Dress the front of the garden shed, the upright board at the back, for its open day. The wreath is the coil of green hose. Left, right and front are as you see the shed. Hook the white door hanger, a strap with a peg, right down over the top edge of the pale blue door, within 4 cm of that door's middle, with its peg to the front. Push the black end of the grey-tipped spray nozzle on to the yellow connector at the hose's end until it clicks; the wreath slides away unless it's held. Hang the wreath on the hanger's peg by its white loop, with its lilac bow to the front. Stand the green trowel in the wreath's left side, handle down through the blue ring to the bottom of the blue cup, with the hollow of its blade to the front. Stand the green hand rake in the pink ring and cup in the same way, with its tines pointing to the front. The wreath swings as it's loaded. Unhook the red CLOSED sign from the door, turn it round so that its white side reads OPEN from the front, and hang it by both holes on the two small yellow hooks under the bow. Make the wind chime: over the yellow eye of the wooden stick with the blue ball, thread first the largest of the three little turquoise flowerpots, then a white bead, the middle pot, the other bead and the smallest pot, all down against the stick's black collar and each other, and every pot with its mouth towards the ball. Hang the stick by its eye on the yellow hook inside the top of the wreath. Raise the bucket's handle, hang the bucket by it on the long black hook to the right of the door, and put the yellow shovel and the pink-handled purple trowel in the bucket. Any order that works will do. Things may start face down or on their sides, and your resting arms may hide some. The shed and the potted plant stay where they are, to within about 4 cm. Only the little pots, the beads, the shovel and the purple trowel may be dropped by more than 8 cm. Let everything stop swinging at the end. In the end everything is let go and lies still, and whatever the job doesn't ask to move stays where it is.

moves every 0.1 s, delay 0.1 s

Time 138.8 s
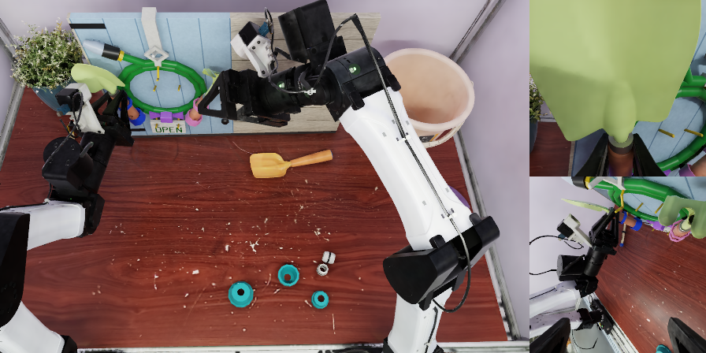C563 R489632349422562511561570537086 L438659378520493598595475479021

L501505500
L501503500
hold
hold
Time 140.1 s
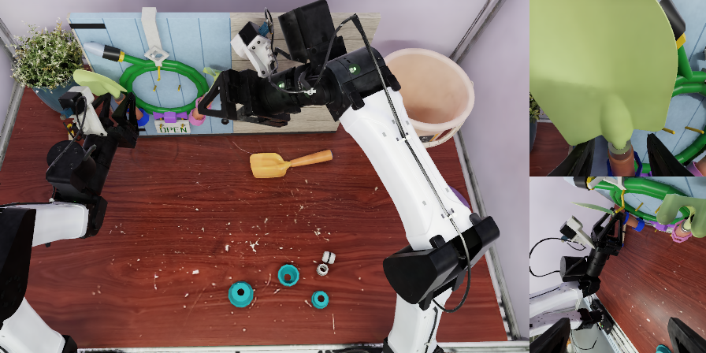C563 R489632349422562511561570537086 L438660378519492598595476479050

L500502501
L500502501
L500502501
L495504485
L490506469
L482511458491497501500
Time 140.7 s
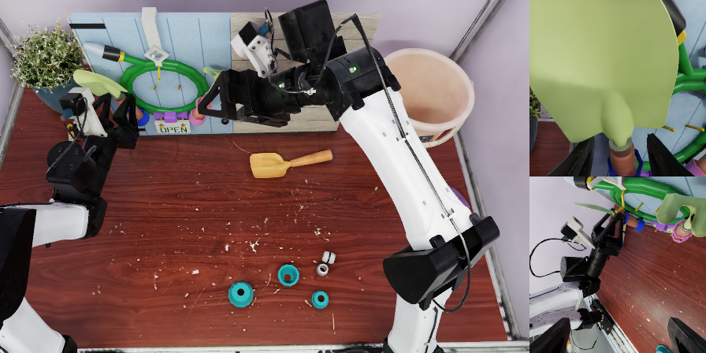C563 R489632349422562511561570537086 L438664375519496598595476480050

L477502457487495501500
L469504467478491503500
L463523474467489505500
L459552478454488506495
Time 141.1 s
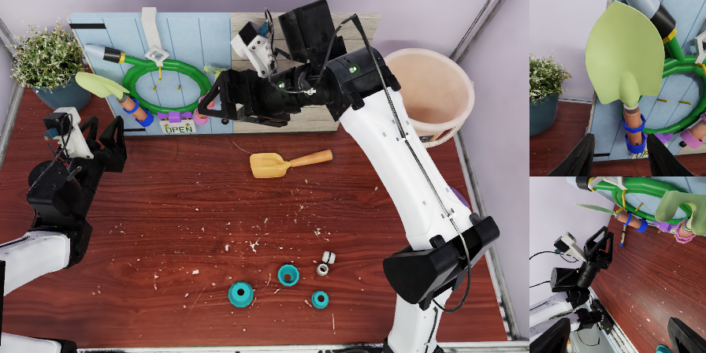C563 R489632349422562511561570537086 L431662363514509599596475489050

L457567480447487507495
L457569479446488506495
L458565476446489506500
L458564476446489505500
